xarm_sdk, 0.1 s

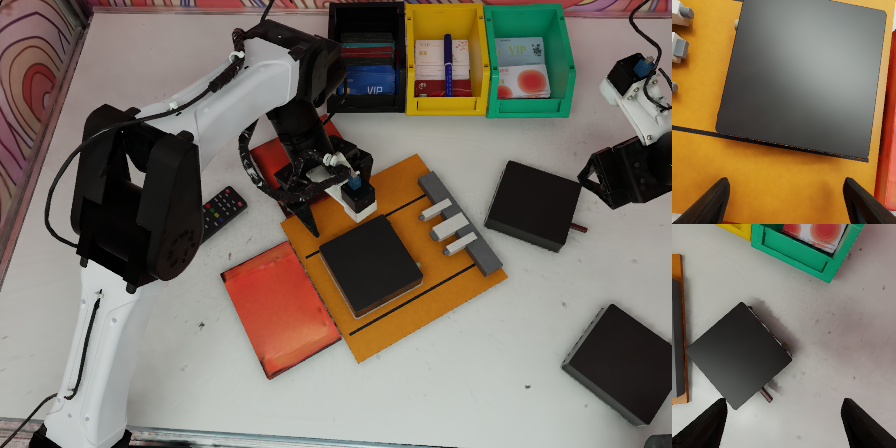R 361 -300 125, 44 21 -87, 43 -90 0, 82. L 343 44 35, -40 -31 -86, -64 76 3, 79. Camera 18 3 696, 42 6 -91, 2 -100 -5
right.set_servo_cartesian([361.3, -300.2, 125.2, 179.9, -29.1, 25.6])
right.set_gripper_position(763)
left.set_servo_cartesian([343.1, 44.0, 34.9, 178.3, -30.7, -139.1])
left.set_gripper_position(741)

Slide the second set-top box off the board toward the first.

right.set_servo_cartesian([360.7, -298.2, 124.0, 180.1, -28.9, 25.8])
right.set_gripper_position(762)
left.set_servo_cartesian([330.9, 44.1, 29.7, 179.2, -30.2, -140.0])
left.set_gripper_position(750)
